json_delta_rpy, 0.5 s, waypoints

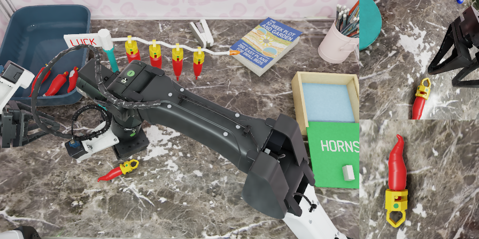R 240 142 109, -7 28 -96, 87 49 9, 47. L 256 273 191, 28 -78 -56, -61 -59 53, 39. Camera -2 3 716, 46 1 -89, 1 -100 0

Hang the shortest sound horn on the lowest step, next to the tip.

{"right": {"position": {"x": -13.2, "y": -10.8, "z": -14.4}, "rotation": {"roll": -4.3, "pitch": 2.5, "yaw": 0.6}, "grip": 0.54}, "left": {"position": {"x": 0.1, "y": -1.1, "z": 3.4}, "rotation": {"roll": -0.3, "pitch": -1.1, "yaw": 0.2}}}
